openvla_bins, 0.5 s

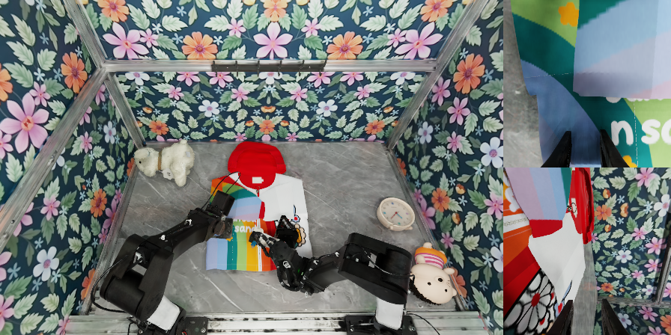R 107 184 895, 0 -66 75, 13 -75 -65, 29. L -112 218 930, 2 29 96, 100 7 -4, 27. Camera 902, 0 -61 -79

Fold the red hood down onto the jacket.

153 105 126 92 95 180 109 147 156 106 128 129 128 0
